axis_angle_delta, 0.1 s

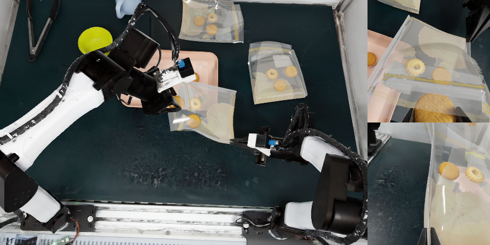R 211 -174 97, 17 97 -20, 97 -13 18, 2. L 283 -6 203, 4 -61 -79, -94 -29 18, 41. Camera -23 -38 918, 33 1 -94, 3 -100 0

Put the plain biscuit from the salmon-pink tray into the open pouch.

right position: 0.0 0.0 0.0; rotation: 0.99 -0.15 0.02 0.1; gripper: 0.0
left position: 0.8 -0.7 -0.5; rotation: 0.27 -0.77 0.58 1.9; gripper: 3.8
